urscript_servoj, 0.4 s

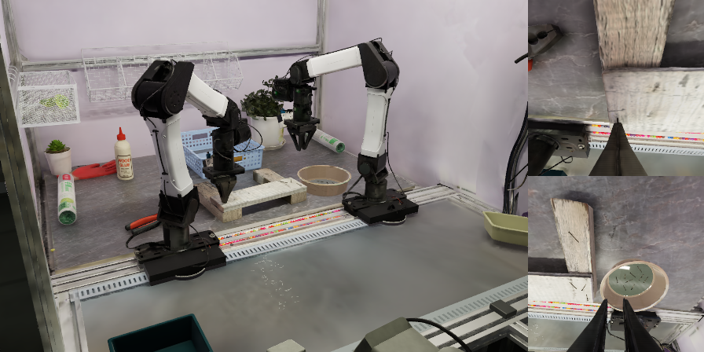R joints 27 89 72 -74 1 17, 238 -185 139, 0 -1 -100, 16 -99 1, 21. L joints -55 81 49 -60 0 -60, 118 133 68, -4 3 -100, 7 -100 -3, 1. Camera -931 530 587, 83 -41 -38, -44 -90 0
servoj([0.4651, 1.5479, 1.2573, -1.2854, 0.0127, 0.2947]) # right
rq_move(199) # right
servoj([-0.9571, 1.4098, 0.8483, -1.0416, -0.0056, -1.0386]) # left
rq_move(253) # left

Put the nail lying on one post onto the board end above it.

rq_move(201) # right
servoj([-0.9761, 1.3761, 0.8095, -0.9902, -0.0188, -1.0713]) # left
rq_move(255) # left
